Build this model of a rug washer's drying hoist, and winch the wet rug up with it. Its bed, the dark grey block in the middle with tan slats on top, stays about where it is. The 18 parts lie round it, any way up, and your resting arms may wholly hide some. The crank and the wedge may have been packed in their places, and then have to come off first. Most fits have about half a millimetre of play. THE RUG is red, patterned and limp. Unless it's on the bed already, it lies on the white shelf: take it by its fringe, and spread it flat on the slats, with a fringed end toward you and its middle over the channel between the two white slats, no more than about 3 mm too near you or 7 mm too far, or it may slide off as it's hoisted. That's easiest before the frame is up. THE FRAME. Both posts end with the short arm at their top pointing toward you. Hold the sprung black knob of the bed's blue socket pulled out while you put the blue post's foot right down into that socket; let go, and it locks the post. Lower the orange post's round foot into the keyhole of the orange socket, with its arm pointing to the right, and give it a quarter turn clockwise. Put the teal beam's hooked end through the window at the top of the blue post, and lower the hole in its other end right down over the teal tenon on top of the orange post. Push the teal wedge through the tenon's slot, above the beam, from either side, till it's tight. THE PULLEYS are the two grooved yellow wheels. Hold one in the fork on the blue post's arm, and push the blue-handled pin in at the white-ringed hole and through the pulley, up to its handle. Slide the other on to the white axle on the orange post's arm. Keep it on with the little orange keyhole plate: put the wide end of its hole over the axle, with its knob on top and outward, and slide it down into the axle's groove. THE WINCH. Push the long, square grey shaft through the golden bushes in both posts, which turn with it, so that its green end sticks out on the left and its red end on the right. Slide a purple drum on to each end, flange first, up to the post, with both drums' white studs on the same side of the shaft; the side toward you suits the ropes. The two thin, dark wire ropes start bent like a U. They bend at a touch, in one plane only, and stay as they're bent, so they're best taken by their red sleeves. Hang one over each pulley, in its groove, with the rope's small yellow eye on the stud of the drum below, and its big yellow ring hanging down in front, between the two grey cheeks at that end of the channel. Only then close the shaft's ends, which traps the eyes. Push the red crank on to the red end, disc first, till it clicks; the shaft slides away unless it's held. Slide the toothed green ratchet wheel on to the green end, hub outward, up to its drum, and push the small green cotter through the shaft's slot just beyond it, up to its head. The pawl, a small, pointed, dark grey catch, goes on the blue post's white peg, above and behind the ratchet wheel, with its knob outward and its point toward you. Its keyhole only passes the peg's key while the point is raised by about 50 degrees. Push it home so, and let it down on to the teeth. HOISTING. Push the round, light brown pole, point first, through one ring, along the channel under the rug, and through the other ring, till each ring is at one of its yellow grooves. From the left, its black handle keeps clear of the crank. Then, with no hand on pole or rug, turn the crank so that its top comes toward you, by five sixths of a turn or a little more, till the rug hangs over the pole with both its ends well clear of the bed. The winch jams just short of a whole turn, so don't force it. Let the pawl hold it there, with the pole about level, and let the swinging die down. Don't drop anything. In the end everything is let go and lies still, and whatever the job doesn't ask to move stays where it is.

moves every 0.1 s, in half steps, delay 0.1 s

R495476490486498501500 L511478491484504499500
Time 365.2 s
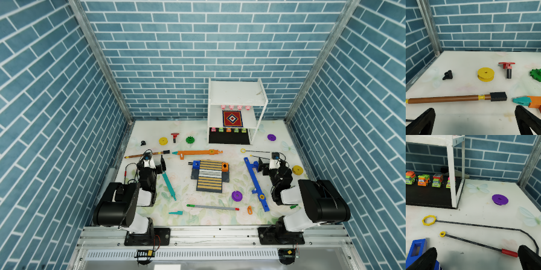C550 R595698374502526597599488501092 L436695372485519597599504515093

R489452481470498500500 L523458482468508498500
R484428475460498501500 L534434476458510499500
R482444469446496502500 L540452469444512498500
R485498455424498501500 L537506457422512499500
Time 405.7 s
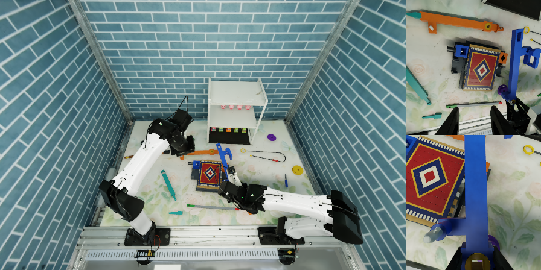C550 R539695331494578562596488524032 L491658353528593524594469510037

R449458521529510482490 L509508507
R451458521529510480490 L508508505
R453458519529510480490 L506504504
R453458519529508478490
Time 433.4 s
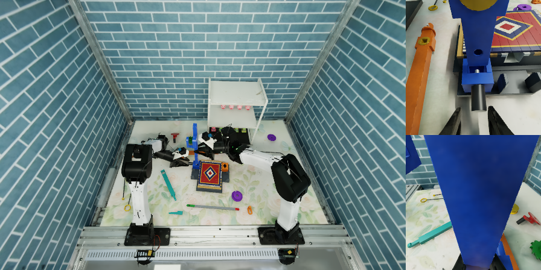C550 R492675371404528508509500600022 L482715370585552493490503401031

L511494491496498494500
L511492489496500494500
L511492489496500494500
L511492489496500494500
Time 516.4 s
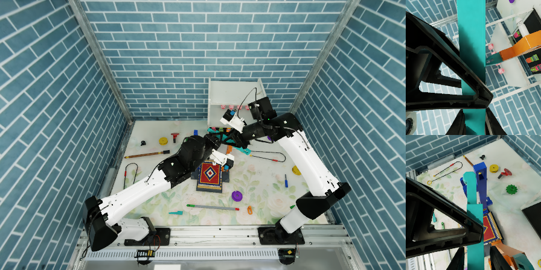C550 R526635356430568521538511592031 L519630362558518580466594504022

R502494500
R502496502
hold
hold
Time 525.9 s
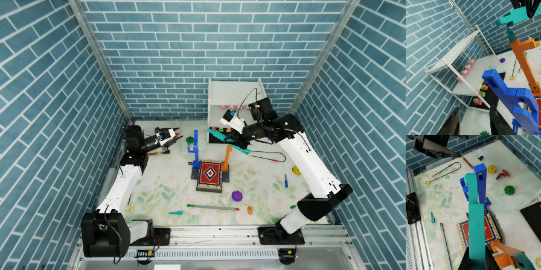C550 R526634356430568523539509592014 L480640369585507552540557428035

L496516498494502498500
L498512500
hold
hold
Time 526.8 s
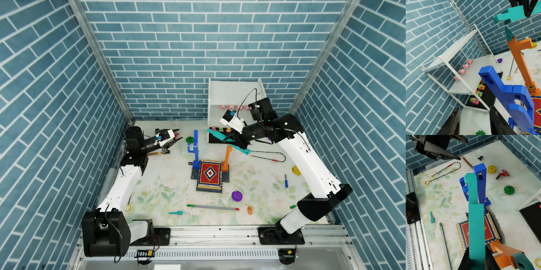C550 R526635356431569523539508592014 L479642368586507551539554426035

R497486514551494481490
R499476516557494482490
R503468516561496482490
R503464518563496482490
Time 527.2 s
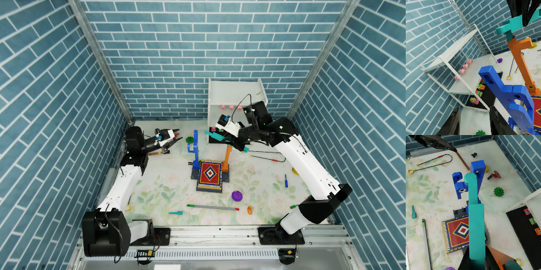C550 R524637358437570533534487593014 L479642368586507551539554426035

R503464520563496482490
R504462524563496482490
R504462526563498484490
R502460524563498484490
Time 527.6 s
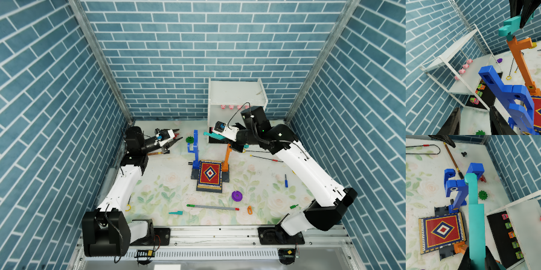C550 R524636361442567547527461588014 L479642368586507551539554426035

R502458524563498484490
R500452524563498484490
R502450524563498486490
R502450524563498486490
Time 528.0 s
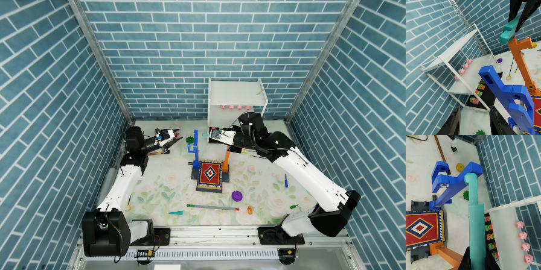C550 R523636363446560560517438577014 L479642368586507551539554426035

R501450522563498486490
R499448522565498486490
R499446520565498486490
R499446520565500486490
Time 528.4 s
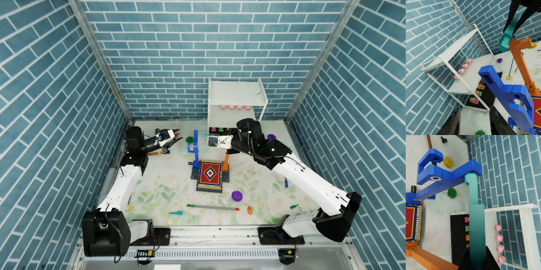C550 R522636366449550571506420560014 L479642368586507551539554426035

R499444520563500486490
R499446520563500486490
R499446520563502486490
R497452518561504486490
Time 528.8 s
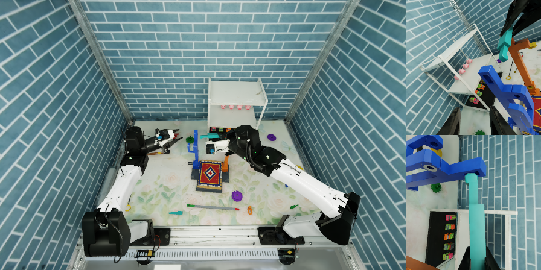C550 R521637368451538579493408539014 L479642368586507551539554426035

R495456518557506488490
R497456518550508493490
R497458516544508495490
R497460516538506497490
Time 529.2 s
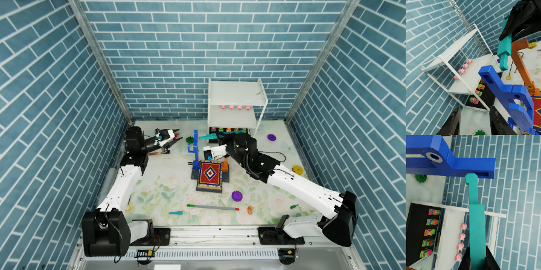C550 R519638369454526585482404520014 L479642368586507551539554426035

R497464514538506497490
R495466516536506498490
R495468516532506500490
R497466514524506502490
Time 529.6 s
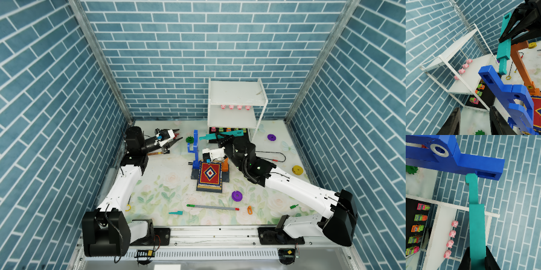C550 R519638369456518588476403508014 L479642368586507551539554426035

R499468514518506505490
R501468512515506507490
R503470510511506507490
R505472510511506507490
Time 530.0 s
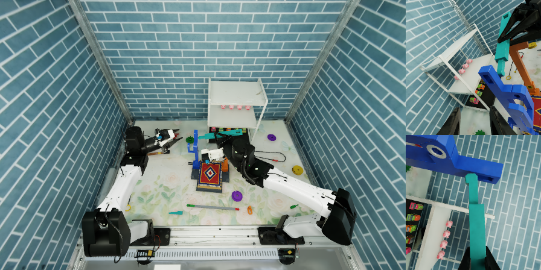C550 R517637370456514589475403503014 L479642368586507551539554426035

R505474510509506507490
R505474510509506507490
R505474510509506507490
R508472503509506507490
R512470495509506507490
R515466491509506507490
R517460487509506507490
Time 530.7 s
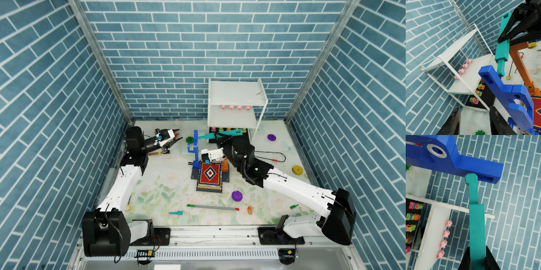C550 R518637370456514589474403503014 L479642368586507551539554426035

R517448487509504507490
R517440489509506507490
R517444491507506508490
R514448493507506508490
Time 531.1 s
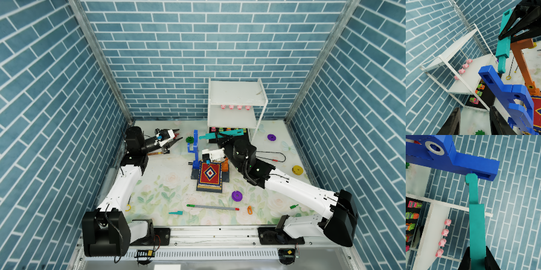C550 R518636369456514589474403502014 L479642368586507551539554426035

R514448493507506508490
R512450493509504509490
R512448493509504509490
R512448493509504509490
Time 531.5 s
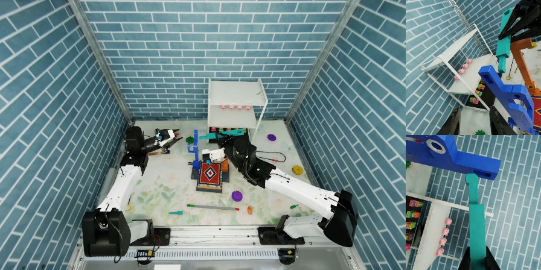C550 R519636369457514589474404503014 L479642368586507551539554426035

R510452493509504509490
R508466495505504508490
R502488498
hold
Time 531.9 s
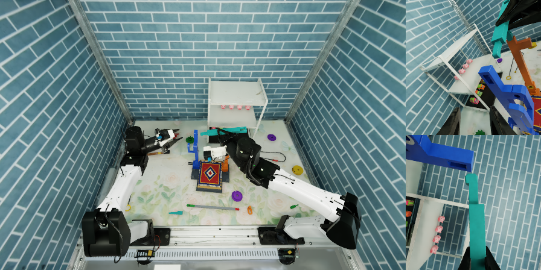C550 R520629368458509590478403499014 L479642368586507551539554426035

R498508502
R498508502
R498508502
R496508502
R496508502
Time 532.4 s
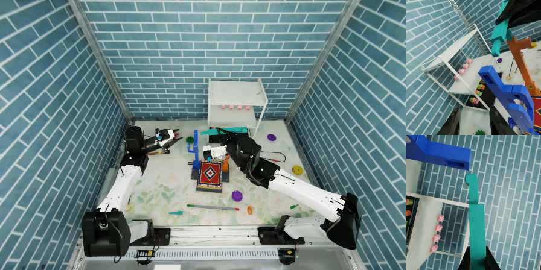C550 R521628368458509591478402499014 L479642368586507551539554426035

R498508502
R498506502
R498506502
R498506502
R498506500
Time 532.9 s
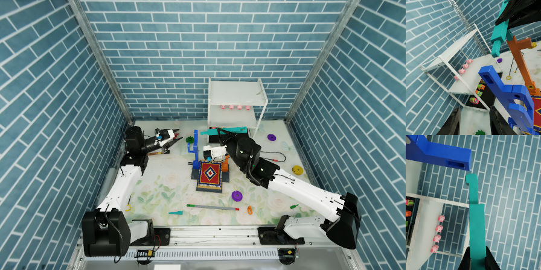C550 R520629368458509591479402500014 L479642368586507551539554426035

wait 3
R496508504
R493516511500498498490
R491520513
R491514509
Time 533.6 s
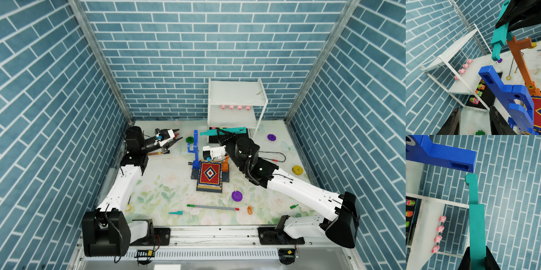C550 R520631368458510590477403501014 L479642368586507551539554426035

R495508508
R497508510
R495512512
R495516514
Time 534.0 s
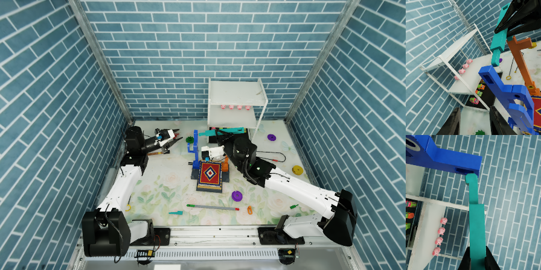C550 R518632369458511590477403501014 L479642368586507551539554426035

R495516512
R499512508
R500508506
R502506504
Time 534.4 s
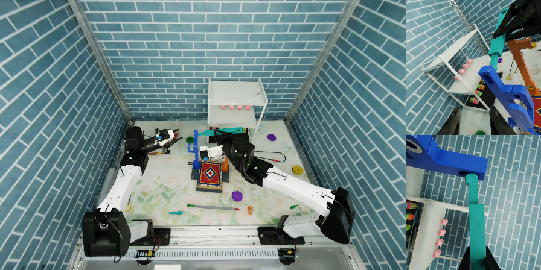C550 R517633371458511590477403501014 L479642368586507551539554426035

R502506504
R502508504
R502508504
R502506502
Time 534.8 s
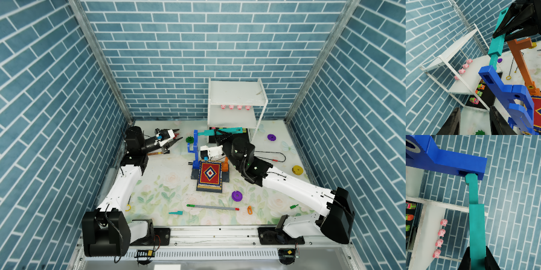C550 R517634371458510590478403501014 L479642368586507551539554426035

hold
hold
hold
hold
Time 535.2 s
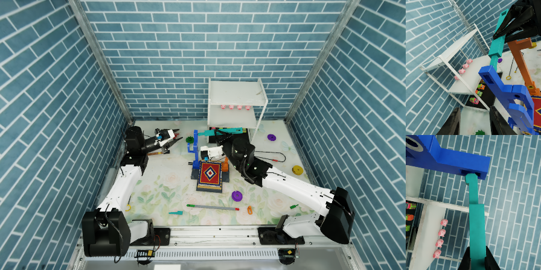C550 R517634371458510590478402500014 L479642368586507551539554426035

R494502500
R490502503
R484504503
R480500501
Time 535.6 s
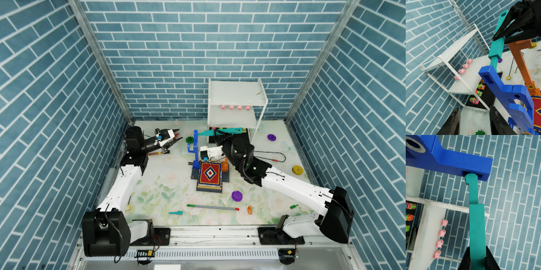C550 R517635372458510590477403500014 L479642368586507551539554426035

R480492499
R478488497
R478482497
R472484496
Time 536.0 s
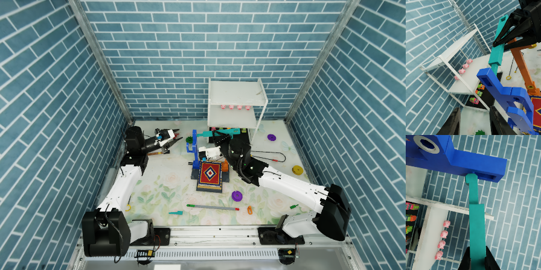C550 R516637372459511590476403501014 L479642368586507551539554426035

R500500500500500500490
R500500500
R500500498
R498500494
